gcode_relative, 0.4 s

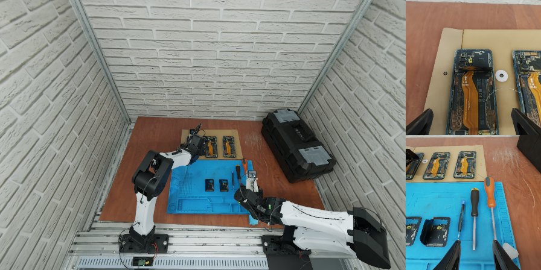R 224 -146 110, 82 0 -57, 1 -100 1, 40. L 479 119 59, 74 7 -67, 6 -100 -3, 93. Camera -123 71 894, 64 -1 -77, 1 -100 2

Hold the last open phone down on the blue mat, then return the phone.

T1 G91 G1 X0.0 Y0.0 Z0.0 A0.0 B0.0 C0.0 S39.9
T2 G91 G1 X0.0 Y1.6 Z-2.6 A-0.1 B0.1 C-0.1 S93.7
